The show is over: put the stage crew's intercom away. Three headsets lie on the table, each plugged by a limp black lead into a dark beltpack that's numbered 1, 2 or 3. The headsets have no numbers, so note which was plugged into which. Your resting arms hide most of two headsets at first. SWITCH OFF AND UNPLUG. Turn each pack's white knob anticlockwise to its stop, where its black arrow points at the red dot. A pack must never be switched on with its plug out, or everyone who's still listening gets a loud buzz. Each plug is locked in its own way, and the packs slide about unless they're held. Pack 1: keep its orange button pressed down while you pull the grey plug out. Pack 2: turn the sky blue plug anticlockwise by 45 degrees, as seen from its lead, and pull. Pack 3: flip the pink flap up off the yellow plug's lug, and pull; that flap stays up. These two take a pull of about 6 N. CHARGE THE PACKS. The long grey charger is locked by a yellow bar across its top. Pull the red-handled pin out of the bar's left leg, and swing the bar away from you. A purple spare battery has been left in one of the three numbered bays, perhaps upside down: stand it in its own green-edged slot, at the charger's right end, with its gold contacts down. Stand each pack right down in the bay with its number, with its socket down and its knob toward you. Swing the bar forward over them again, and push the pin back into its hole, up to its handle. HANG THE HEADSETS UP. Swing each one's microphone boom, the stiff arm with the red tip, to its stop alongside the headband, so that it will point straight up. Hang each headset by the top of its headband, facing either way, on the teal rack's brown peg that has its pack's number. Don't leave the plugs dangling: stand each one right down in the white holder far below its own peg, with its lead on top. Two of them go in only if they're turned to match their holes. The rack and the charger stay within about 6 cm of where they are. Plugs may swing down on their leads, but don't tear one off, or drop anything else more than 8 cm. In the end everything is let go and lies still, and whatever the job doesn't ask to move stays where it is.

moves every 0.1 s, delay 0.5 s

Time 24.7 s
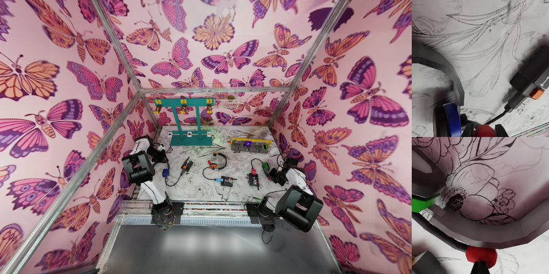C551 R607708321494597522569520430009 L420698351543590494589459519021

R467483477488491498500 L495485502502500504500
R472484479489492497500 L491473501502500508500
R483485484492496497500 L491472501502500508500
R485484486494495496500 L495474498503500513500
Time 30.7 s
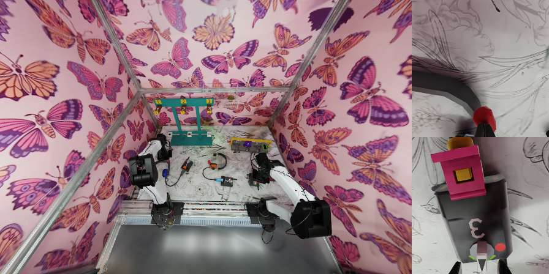C551 R579704315500600504594501467029 L418705358498600504598501518000

R499508492497500500500 L501513495496500499500
R499508492497500500500 L501513494495500498500
R499506493497501500500 L501511494496500499500
R499503497 L501508495497500499500
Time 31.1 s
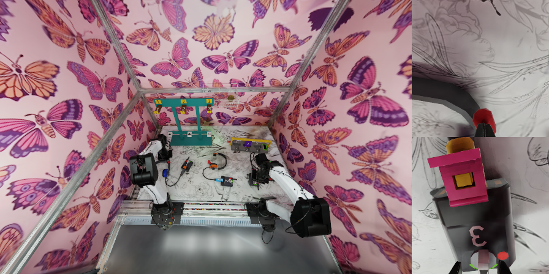C551 R579706316500600504594501467029 L418706358498600504598501518000

R499502499 L501504496
L501504496
L501504496
L501504496
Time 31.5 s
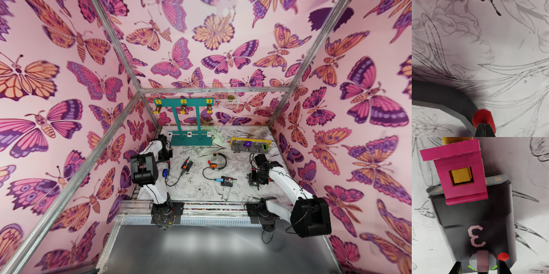C551 R579707314500600502595500467029 L419709358499600502598501517000

L501504496
L501504496
L501504496
L501504496
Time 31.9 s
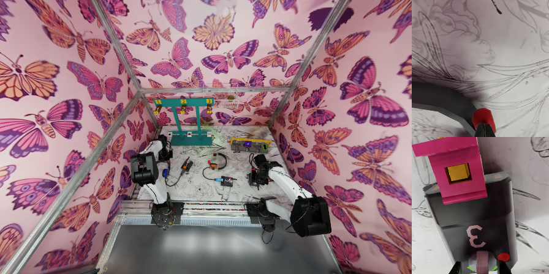C551 R579708314500600501594500467029 L419709358499600502598501517000

L501504496
L501504496
R500500500500500500477 L505490495499501498540
R500500500500500500477 L510475494501502496540
R500500500500500500488 L514461495503503495528
L512461498504503495500
L522462501510506492500
L533470498514509488500
L531478496512508489500
L536481496514510486500
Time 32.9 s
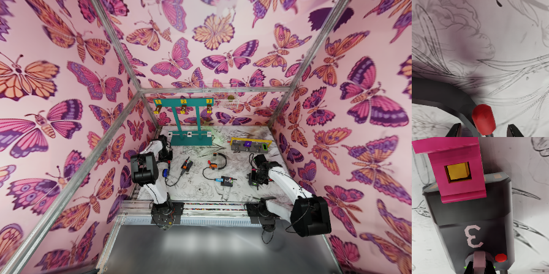C551 R579708314500600501594500467009 L420707356500600499599500517039

L539482500516512485500
L546482499519515483500
L550478501521517482500
R500500500500480500500 L550476504522518481500
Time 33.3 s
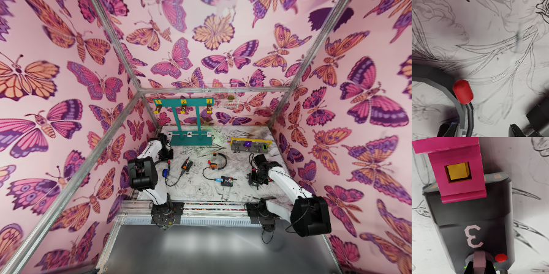C551 R579708314500600501594500467009 L427700354509599507599491511040

R500500500500460499500 L549476505523518481500
R501500500500443499500 L549477504522519480500
R501500500501434499500 L549476503522520481500
R501500500501430499500 L548474504523520481500
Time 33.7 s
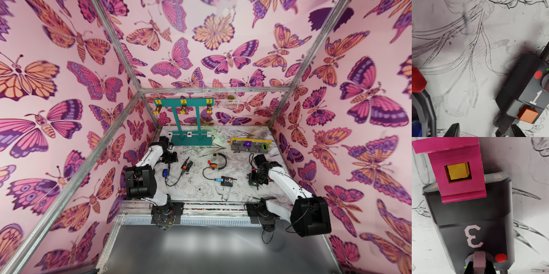C551 R579708314500600501594500467009 L438698350524596515597476499040

R500500500501428498500 L548474503523521481500
R500500500501427498500 L547473502523521480500
R501500500501426498500 L547472503523521480500
R501500500501429498500 L546471502522522480500
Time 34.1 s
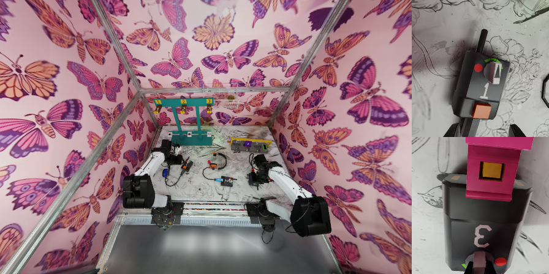C551 R579708314500600502600500507009 L452696348543587523590461479040

R502500500501433498500 L545470502522522481500
R502500500500452498500 L533472504519517485500
R502500500500460498500 L530474502518516486500
R502500500500467498500 L528476502516515486500
